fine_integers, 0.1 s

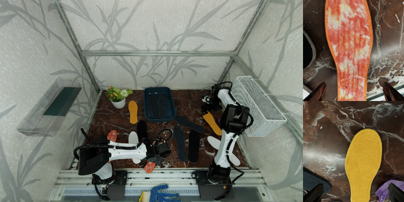R 428 -392 78, 0 -3 -100, 29 -96 3, 92. L 113 42 46, 22 -10 -97, -40 -92 0, 79. Camera -119 57 878, 64 0 -77, 0 -100 0
42788,-39151,7807,30800,4527,-100,9236,11286,4205,4576,30038,-6216,3599,7927

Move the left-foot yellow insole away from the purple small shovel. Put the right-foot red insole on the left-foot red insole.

41684,-40226,5366,31002,4704,-1097,9316,11298,4219,4574,30039,-6218,3598,8030
